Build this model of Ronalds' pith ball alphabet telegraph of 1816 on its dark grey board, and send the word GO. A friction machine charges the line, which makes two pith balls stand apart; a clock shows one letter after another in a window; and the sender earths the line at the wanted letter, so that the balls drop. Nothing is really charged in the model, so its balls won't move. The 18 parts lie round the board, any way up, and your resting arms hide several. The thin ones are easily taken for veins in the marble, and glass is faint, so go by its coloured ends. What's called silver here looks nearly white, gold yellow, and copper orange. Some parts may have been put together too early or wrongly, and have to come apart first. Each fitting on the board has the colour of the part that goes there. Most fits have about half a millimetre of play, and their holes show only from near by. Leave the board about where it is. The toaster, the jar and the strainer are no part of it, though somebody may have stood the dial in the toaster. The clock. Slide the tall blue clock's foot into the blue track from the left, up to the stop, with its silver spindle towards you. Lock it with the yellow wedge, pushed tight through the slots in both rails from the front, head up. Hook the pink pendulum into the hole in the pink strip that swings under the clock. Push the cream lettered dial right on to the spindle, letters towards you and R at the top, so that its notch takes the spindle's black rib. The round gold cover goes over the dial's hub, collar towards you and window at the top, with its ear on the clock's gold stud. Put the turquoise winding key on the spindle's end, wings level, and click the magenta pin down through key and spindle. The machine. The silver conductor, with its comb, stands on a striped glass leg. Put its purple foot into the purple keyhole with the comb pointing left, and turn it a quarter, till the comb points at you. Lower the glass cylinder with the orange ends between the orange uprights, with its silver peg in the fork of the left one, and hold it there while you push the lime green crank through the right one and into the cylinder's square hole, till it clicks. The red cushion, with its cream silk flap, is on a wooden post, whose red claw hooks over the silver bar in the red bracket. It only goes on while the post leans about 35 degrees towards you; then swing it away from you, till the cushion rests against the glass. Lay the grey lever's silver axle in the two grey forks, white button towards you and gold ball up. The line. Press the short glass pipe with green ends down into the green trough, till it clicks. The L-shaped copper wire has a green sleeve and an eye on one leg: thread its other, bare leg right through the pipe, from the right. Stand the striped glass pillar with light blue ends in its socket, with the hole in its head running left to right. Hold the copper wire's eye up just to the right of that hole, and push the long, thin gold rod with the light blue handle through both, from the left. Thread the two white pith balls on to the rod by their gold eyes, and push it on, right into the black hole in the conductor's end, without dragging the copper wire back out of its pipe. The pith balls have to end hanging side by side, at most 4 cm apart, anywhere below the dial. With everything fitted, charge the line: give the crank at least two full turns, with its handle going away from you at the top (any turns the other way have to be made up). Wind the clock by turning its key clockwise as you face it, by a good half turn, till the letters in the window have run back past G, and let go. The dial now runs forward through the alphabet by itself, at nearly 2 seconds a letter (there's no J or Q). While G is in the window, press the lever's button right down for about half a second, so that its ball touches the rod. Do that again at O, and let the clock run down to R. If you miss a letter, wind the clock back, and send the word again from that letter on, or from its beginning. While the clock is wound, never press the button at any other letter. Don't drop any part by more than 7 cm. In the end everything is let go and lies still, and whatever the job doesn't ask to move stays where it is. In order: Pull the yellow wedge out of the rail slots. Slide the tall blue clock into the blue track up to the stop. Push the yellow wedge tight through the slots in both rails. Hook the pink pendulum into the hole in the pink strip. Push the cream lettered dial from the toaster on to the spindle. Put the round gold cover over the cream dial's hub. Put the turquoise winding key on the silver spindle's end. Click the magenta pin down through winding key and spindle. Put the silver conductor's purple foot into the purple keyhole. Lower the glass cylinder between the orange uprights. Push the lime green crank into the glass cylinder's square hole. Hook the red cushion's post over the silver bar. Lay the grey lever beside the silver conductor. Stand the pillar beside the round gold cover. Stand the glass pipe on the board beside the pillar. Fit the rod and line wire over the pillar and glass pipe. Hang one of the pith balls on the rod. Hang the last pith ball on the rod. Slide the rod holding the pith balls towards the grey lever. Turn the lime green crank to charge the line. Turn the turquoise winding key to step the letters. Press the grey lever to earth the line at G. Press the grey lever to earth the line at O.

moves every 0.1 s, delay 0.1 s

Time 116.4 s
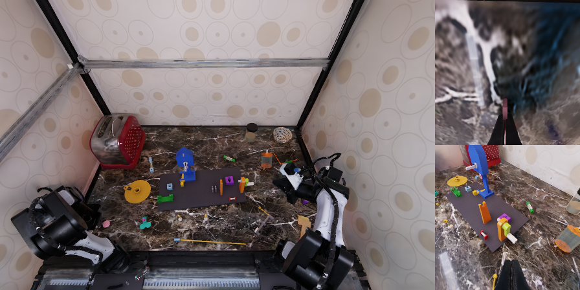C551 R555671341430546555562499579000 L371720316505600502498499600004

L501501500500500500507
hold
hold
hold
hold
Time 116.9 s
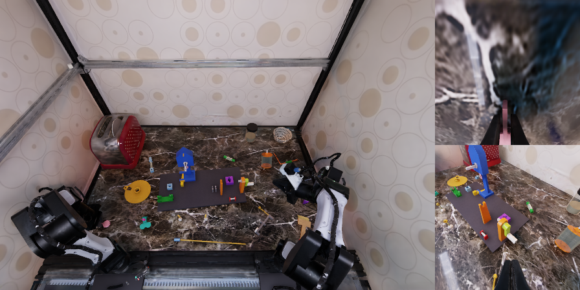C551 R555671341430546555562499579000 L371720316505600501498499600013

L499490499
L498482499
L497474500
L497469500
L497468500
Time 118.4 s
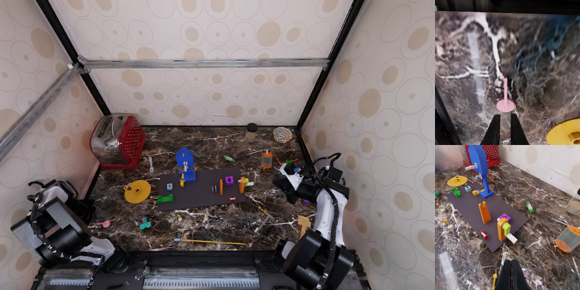C551 R555671341430546555562499579000 L370708316505600502498499600013

hold
hold
hold
L512497492498506497511
L525495484497512493511
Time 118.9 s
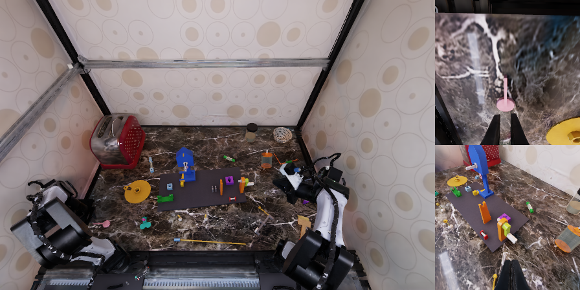C551 R555671341430546555562499579000 L370708316505600502499499600015

L536495477496518490519
L543499472495523487513
L537504478493525485518
L527506487493526484512
L509507504494525484513
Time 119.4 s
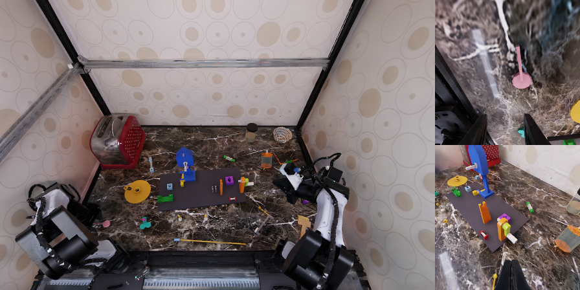C551 R555671341430546555562499579000 L379705310513599496520501598044

L495506517495525485507
L484507527496521488500
L482510528497517490500
L491508516497511493500
L501506505498506494500
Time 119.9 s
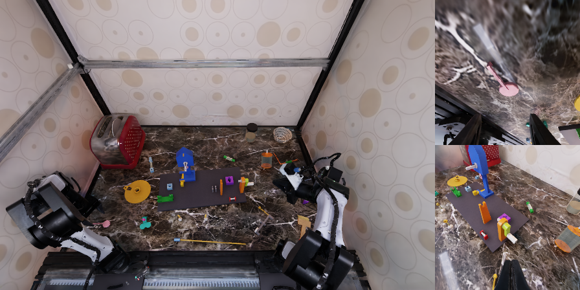C551 R555671341430546555562499579000 L374707318524596486545502589053

L507503498498503496500
L508502497498502496500
L507503497498501496500
L507503497498501497500
L506503498498501497500
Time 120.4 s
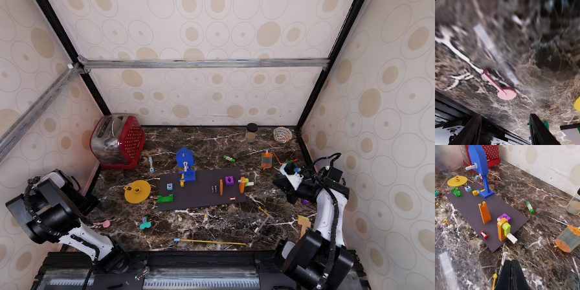C551 R555671341430546555562499579000 L373708319525596485548501588053

L505503498498500497500
L504503498
L502502498
hold
hold
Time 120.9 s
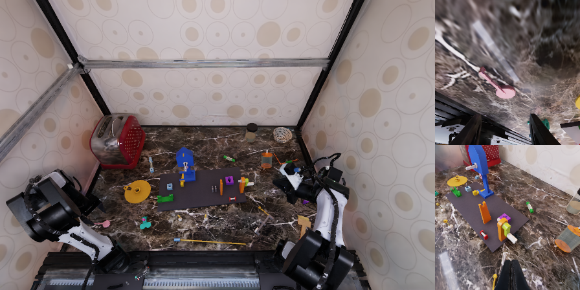C551 R555671341430546555562499579000 L374708318527595483549501587053

hold
L503508498501500501486
L506516496501500501486
L506521496502500502492
L501519501504499504500
L497516505505499505500
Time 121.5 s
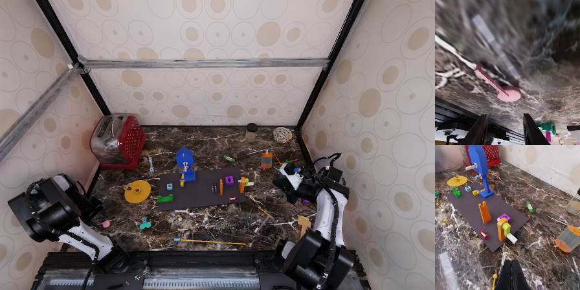C551 R555671341430546555562499579000 L378713315530594481549502587040

L495511508505499505500
L495509508505500504500
L495509507504500504500
L497510505503499503500
L498510504502499503500
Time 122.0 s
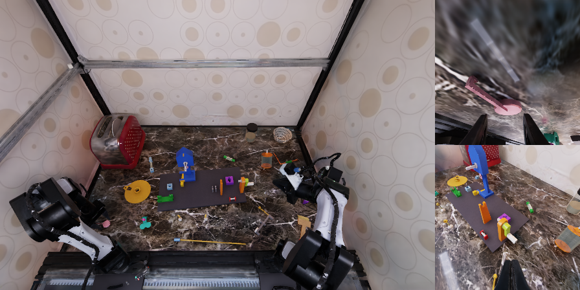C551 R555671341430546555562499579000 L378717315528595483549501587040

L498511503502499502500
L498509503502499502500
L497507504502499502500
L496504505502499503500
L496503505502499503500
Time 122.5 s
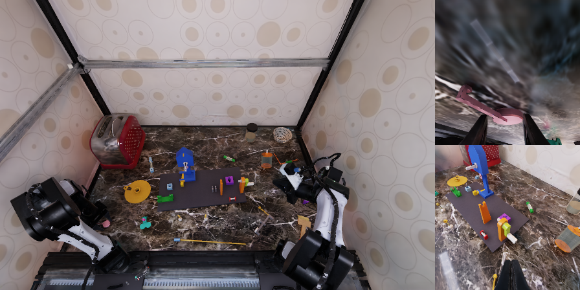C551 R555671341430546555562499579000 L379720315528595484549501587040

L497502504
L497502503
L497501503
L498501502
hold
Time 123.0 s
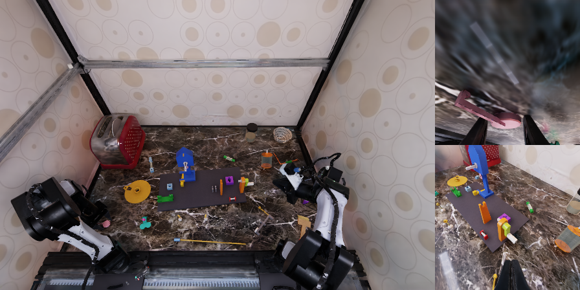C551 R555671341430546555562499579000 L379720316526595485549500587040

hold
L498500501500500501477
L498500501500500501477
L498500500500500501488
L498500500500501500489
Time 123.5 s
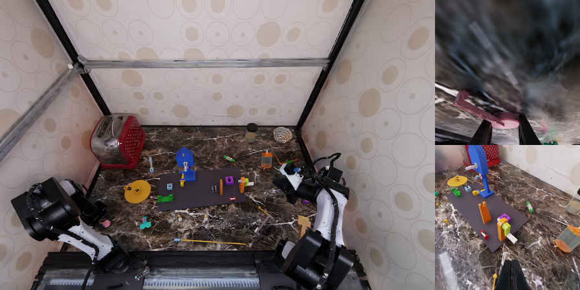C551 R555671341430546555562499579000 L379720316527595486548500588029

L499500500500501500489
L499500500500501500489
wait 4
L501489498
L503478496498501499490
L503465497500503501490
L503456499503505503490
L510451503508509508490
L517449506511512511490
L529453513515516516490
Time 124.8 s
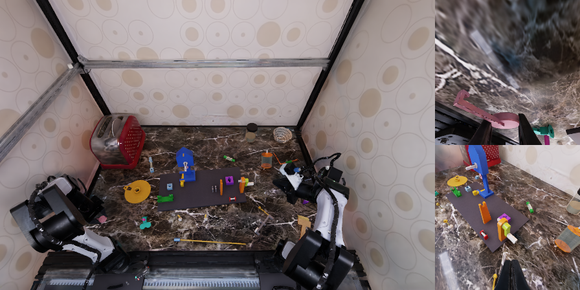C551 R555671341430546555562499579000 L379708318518598491553498585029

L537459518518517519490
L547470523521517521490
L551478525522515522490
L554484531524514522490
L553485538527513523490
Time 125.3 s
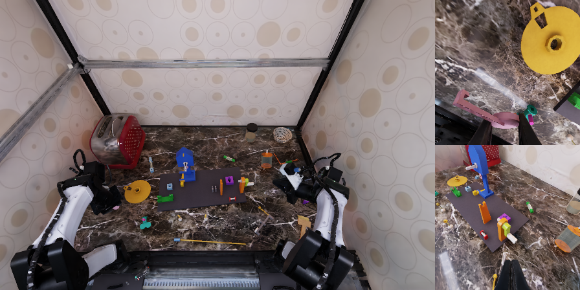C551 R555671341430546555562499579000 L399694327493598516580496560029

L556488543530512522490
L558488547533512521490
L561489549534513520490
L563490551535515519490
L564491551536516518490
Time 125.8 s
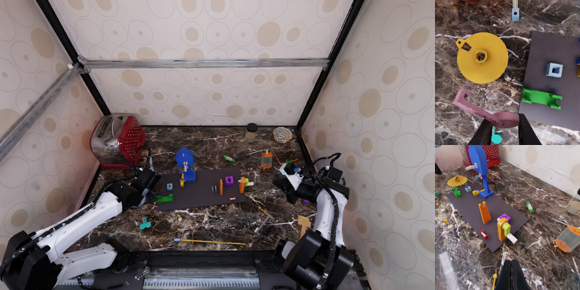C551 R555671341430546555562499579000 L428693339480585549596508526029

L565491551536518518490
L561492548534518517490
L557492546532518516490
L545493539528516513490
L538493534525514511490
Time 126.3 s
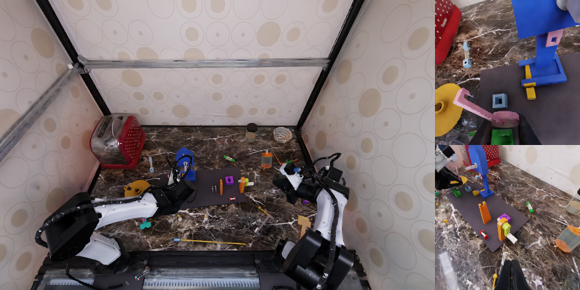C551 R555671341430546555562499579000 L452699354480559578596528502029

L528492530522511508490
L523493527519509506490
L517493524517508504490
L515494521515507503490
L512494518513506503490
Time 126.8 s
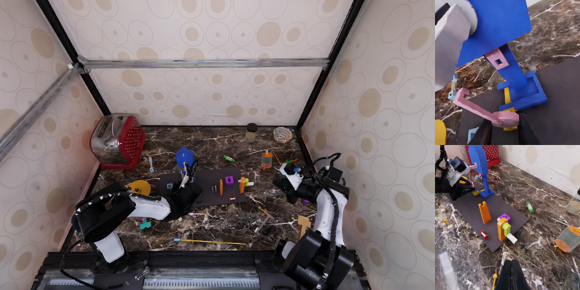C551 R555671341430546555562499579000 L461704362487543589590542493029

L509494518512505502490
L506495518511504501490
L505497517510504500490
L503501516508504500490
L501504515507504500490
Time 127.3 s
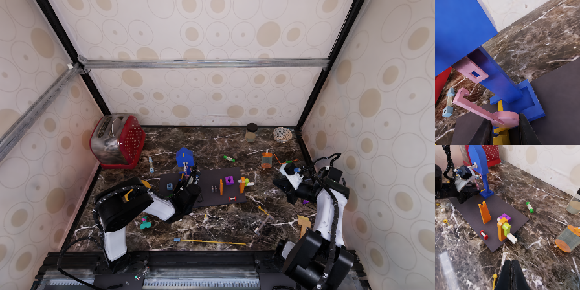C551 R555671341430546555562499579000 L463707367490534593586550491029

L502501512505503499490
L503496508504502497490
L505491505504502496490
L505490504504502495490
L504491504504501496490
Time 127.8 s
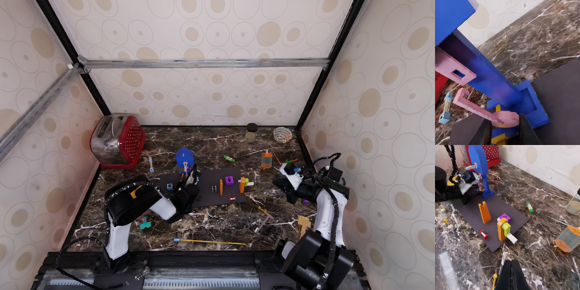C551 R555671341430546555562499579000 L463710369491532594584553490029

L503492504503501496490
L502494503503501497490
L501496502502501498490
L501498501
hold
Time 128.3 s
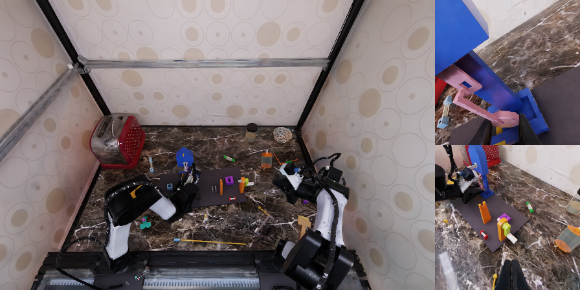C551 R555671341430546555562499579000 L464707370493529595586550491029

hold
L499502499
L499502499
L499502499
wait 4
L500502502499500500490
L500503504499501499490
L500503504
L501501503
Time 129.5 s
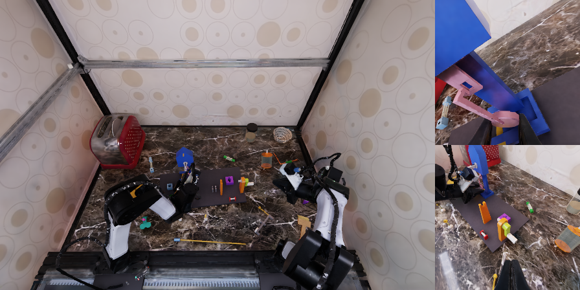C551 R555671341430546555562499579000 L463708371494530595586550490029

L502499501
L503498501
L502498501
L502498501
L502498501
L501498501
L501498501
L501498501
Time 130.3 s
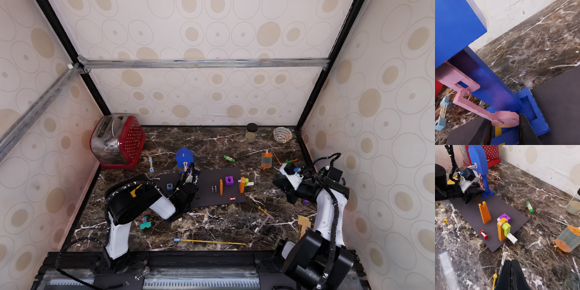C551 R555671341430546555562499579000 L463708371495530595586549489029

L501498501
L501498501
L501498501
L501498501
L501498501
L501498501
L501498501
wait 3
L501498499
L503497499
L503497499
L502498499
L501499498
L500499498
L500499498
hold
hold
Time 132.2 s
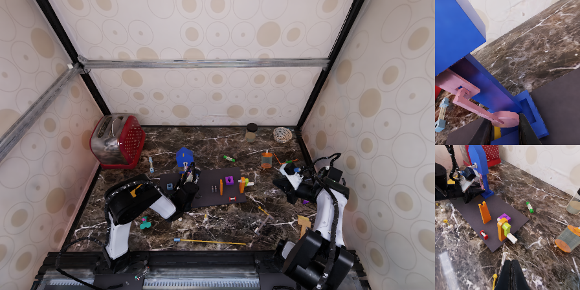C551 R555671341430546555562499579000 L464708371495530595586549489029

L499498499
hold
hold
L498500500
L497500501
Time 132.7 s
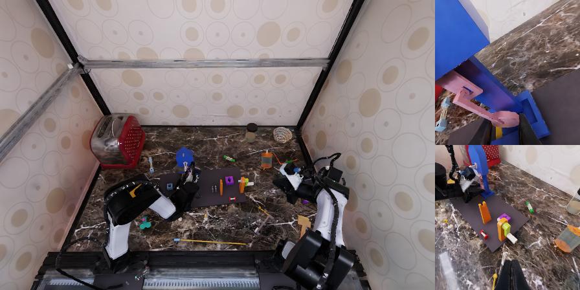C551 R555671341430546555562499579000 L464707371494530595586549490029

L497500501
L498501500
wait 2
L499501500
L499501501
L499501502
L500501503
L500501504
L499502504
L500501504
L500501504
L500501504
L500501504
L500501504
L500501504
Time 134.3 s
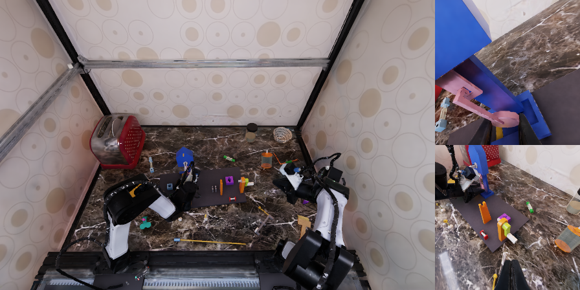C551 R555671341430546555562499579000 L463708372495530595586549489029

L500500503
L501500502
hold
hold
hold
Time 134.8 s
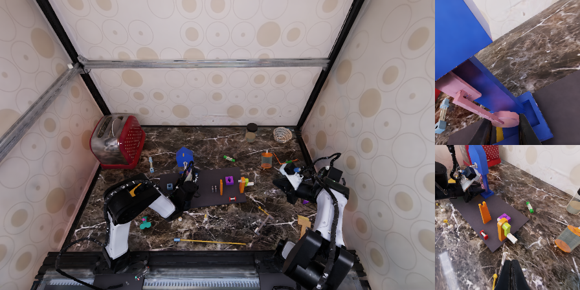C551 R555671341430546555562499579000 L463708372495530595586549489029

hold
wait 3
L501500499500494500490
L502500498500489500490
L501501498499485501490
L497501498499483501490
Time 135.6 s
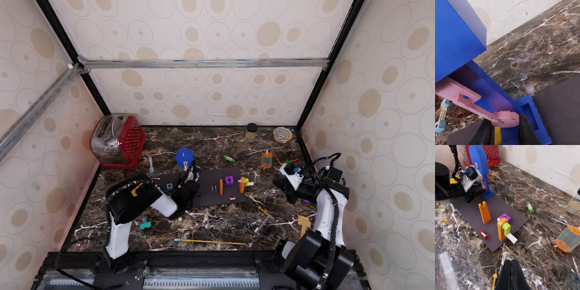C551 R555671341430546555562499579000 L464708373491530595587549493029

L495501498499484501490
L496501498499486501490
L496501498499490501490
L496501498499493501490
L496501498500496501490
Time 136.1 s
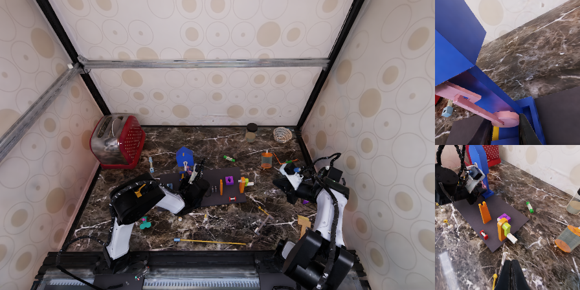C551 R555671341430546555562499579000 L465708373476530592587549506029

L496501498500497501490
L496501498
L496501498
L496501498
L497501498
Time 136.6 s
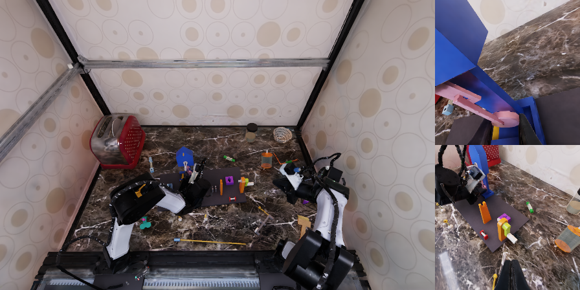C551 R555671341430546555562499579000 L464708373475530592587549508029

L497500499
L498501499
hold
hold
hold
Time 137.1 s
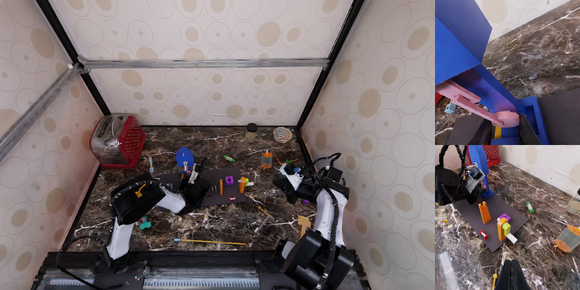C551 R555671341430546555562499579000 L464708373473530592587549509029

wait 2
L499501501
L497501502500499500490
L497502502
L497503502
L498505502
L499505502
L500505502
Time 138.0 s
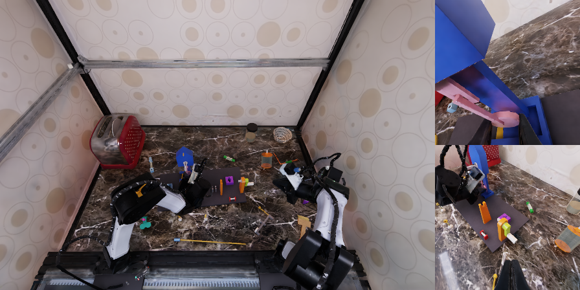C551 R555671341430546555562499579000 L463708373472529591586550510029

L500504502
L500503502
L500502502
L500502502
L500502502
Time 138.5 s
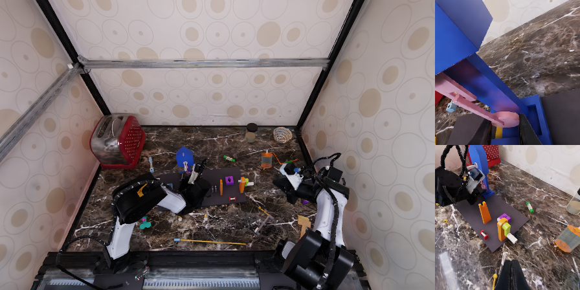C551 R555671341430546555562499579000 L463709373472529591586550511029

L500502501
L500502501
L500502501499501499514
L500502501499501499512
L500502500499501500509
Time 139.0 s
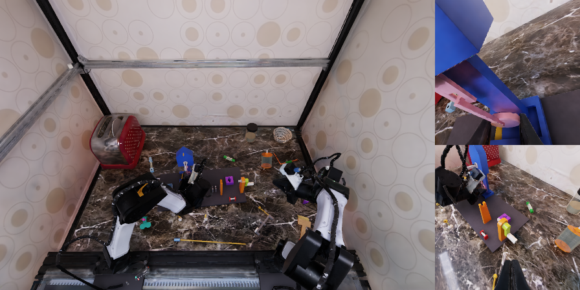C551 R555671341430546555562499579000 L462709374472529591586549511036

L504502497
L504502497
L504501497
L505499490
L506497484
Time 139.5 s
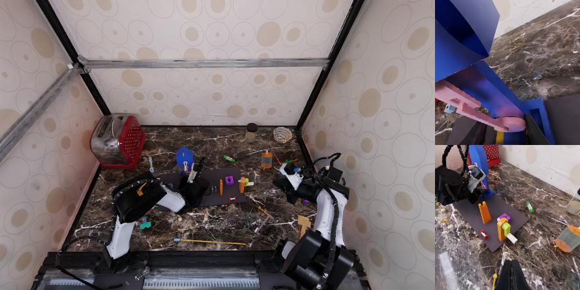C551 R555671341430546555562499579000 L462709374472530591587549511040

L505496481
L500494484
L495490487501497501500
L494488488501497501500
L494487489501496501500
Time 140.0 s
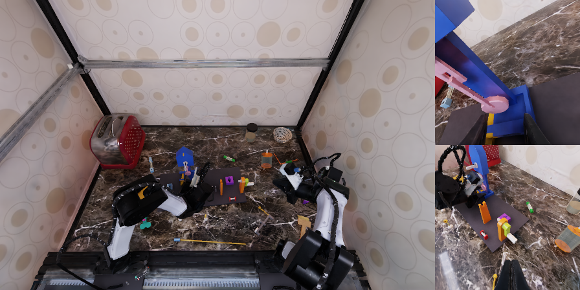C551 R555671341430546555562499579000 L466710369475532591587549507040

L496487488502497501500
L496486489502496501500
L496486489502496501500
L494486491502496501500
L494485495503497500500
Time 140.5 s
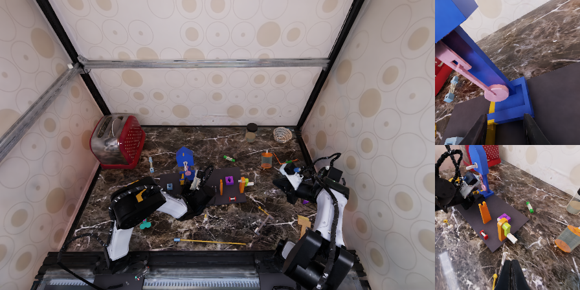C551 R555671341430546555562499579000 L466710366475533591587550506040

L494486498503497500500
L494486498503497500500
L494487498503497501500
L494487498503497501500
L495489498503497501500
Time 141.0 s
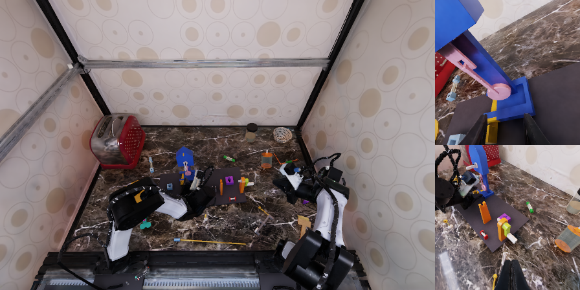C551 R555671341430546555562499579000 L466708365474532591587549507040

L496494499
L498499499
hold
hold
hold
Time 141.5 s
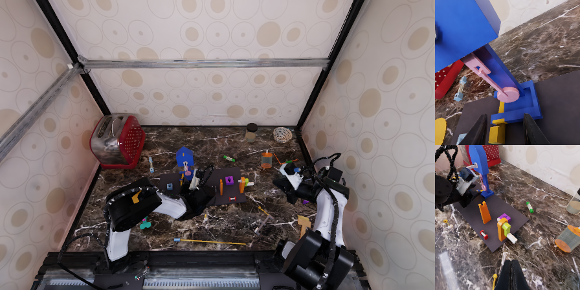C551 R555671341430546555562499579000 L465706365472530591586550511040

hold
L498499491498501499500
L496497483496501498500
L485489479494503496500
L477482480493504494500
L462478485491506493495
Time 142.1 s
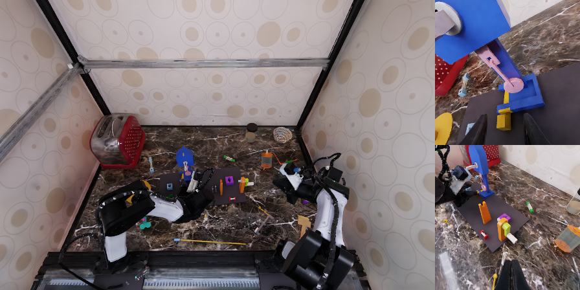C551 R555671341430546555562499579000 L463703359474532591587549508040

L453477492490507492495
L446478501488508493500
L447479506487511493500
L450481512487513493500
L453483515488515494500
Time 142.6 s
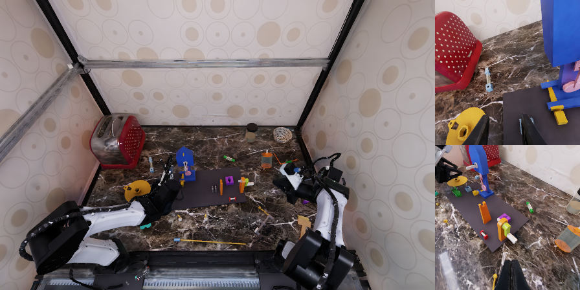C551 R555671341430546555562499579000 L438689358479542588593536506036

L456485519488517494500
L458486522488518494500
L461481527490518492494
L464472533493518491494
L465470537495517490500
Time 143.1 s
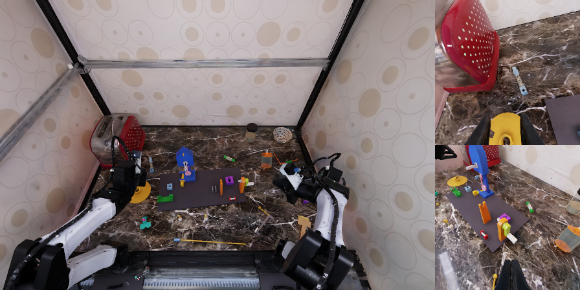C551 R555671341430546555562499579000 L409681366484554583597526502032

L464474539494516490500
L464476540494516490500
L463475540494515490500
L462474541495514490500
L462474541495513489500
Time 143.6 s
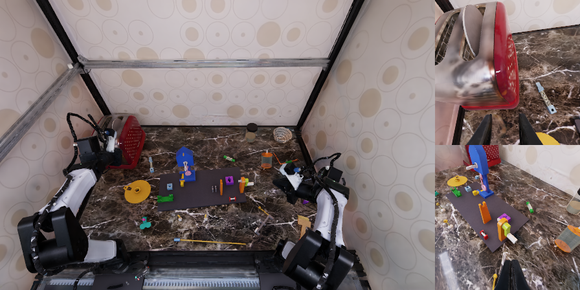C551 R555671341430546555562499579000 L386671382493562578599515497030

L463476541495512489500
L464478541494511489500
L468479538496510491500
L471479535499509492500
L487489519499508494500
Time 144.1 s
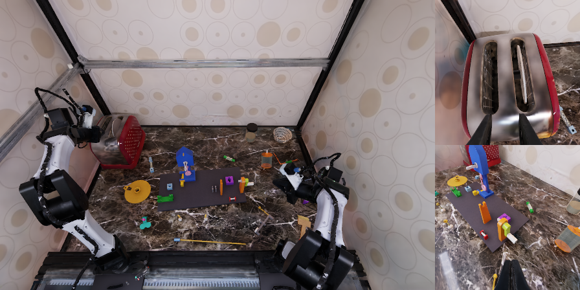C551 R555671341430546555562499579000 L365659400502566575600505493030

L499497508500507495500
L508503501499507495500
L507502502501507496500
L505499504502506497500
L504498506503506498500
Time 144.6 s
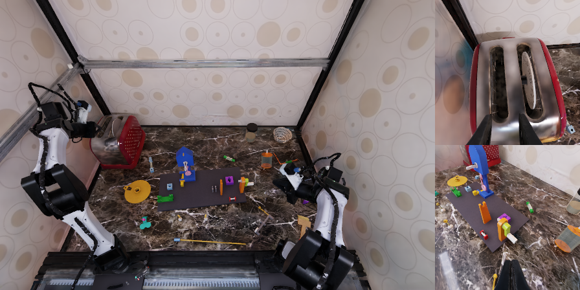C551 R555671341430546555562499579000 L363658402506568573600501491030

L502498506503504499500
L500498504502503499500
L499498503
L499498502
hold
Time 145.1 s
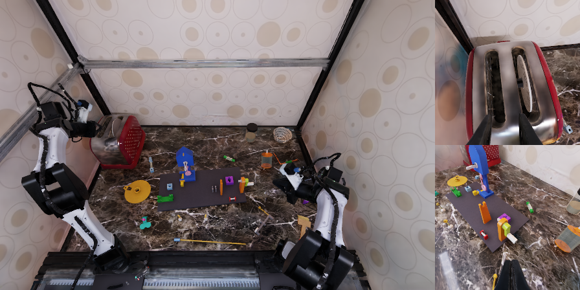C551 R555671341430546555562499579000 L364658404511566574599500486030

hold
hold
L508502500498494498495
L516504500496489496495
L520506500495487495500
L521502499496488496500
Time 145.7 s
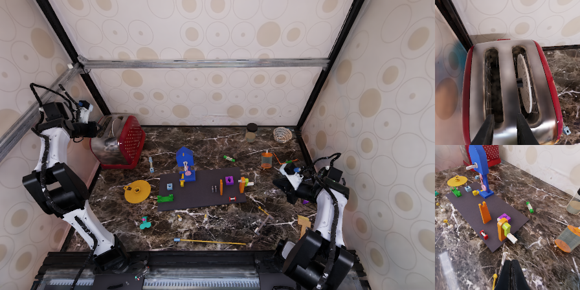C551 R555671341430546555562499579000 L365660404510568573599496490026

L515494498499488498500
L509489497500489500500
L503488496501491501500
L501491498501493501500
L501494499501494501500
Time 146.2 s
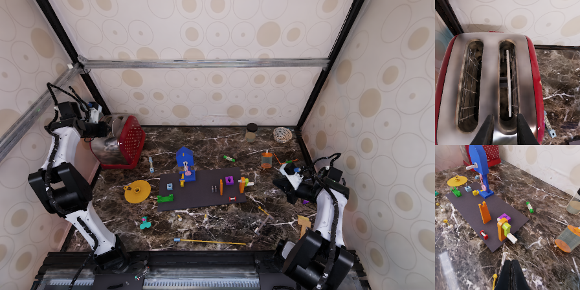C551 R555671341430546555562499579000 L372663405507571570600492498026

L503496500501496501500
L506497501501497501500
L506498501501497501500
L503498500501497501500
L501497499500496501500
